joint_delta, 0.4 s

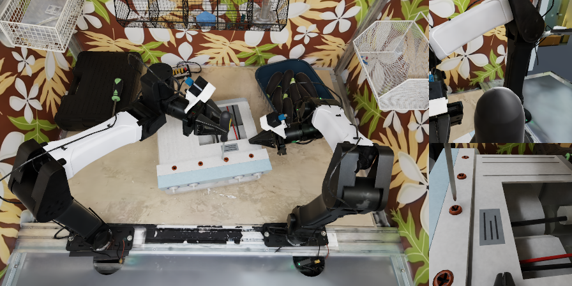R joints -5 90 61 -74 -67 -106, 245 -171 180, -2 93 -37, 100 3 3, 0. L joints -39 94 71 19 77 -1, 203 -75 330, -46 -89 -3, -89 45 10, 27. Camera -113 -36 834, 48 -2 -88, -2 -100 1

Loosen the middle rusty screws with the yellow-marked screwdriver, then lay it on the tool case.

R500503485505540500500 L496497502531507511473
